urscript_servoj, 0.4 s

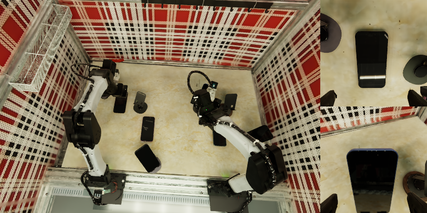R joints 28 96 64 -14 36 30, 430 -185 158, 78 -25 -57, -30 -95 0, 92. L joints -1 117 102 -65 0 -1, 438 303 113, 18 -1 -98, 0 -100 1, 93. Camera 5 40 915, 42 2 -91, 6 -100 1
servoj([0.4894, 1.6673, 1.1236, -0.2446, 0.6288, 0.5263]) # right
rq_move(4) # right
servoj([-0.0095, 2.0375, 1.7812, -1.1300, -0.0026, -0.0115]) # left
rq_move(1) # left

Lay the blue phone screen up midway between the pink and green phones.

servoj([0.4397, 1.7398, 1.1366, -0.1642, 0.5737, 0.4853]) # right
rq_move(0) # right
